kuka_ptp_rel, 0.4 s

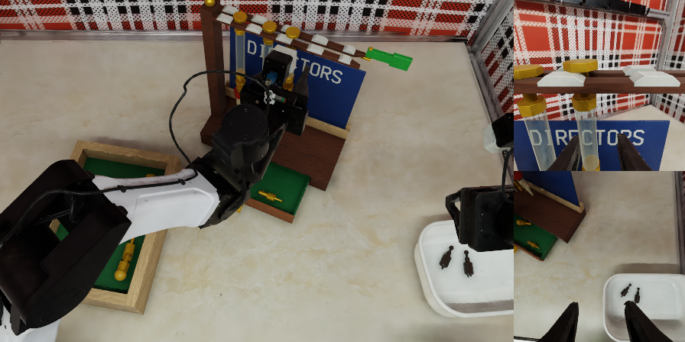R joints -1 48 63 -68 -5 -5, 214 -297 253, 60 7 -80, 8 -100 -3, 42. L joints -47 121 72 54 -21 2, 453 -84 233, 90 -42 8, -42 -91 0, 31. Camera -6 0 755, 47 -4 -88, -2 -100 3

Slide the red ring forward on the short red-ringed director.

R: GRIP(41.7)
L: PTP_REL {A1 0.03, A2 0.00, A3 -0.02, A4 -0.14, A5 0.21, A6 -0.01}
L: GRIP(27.4)
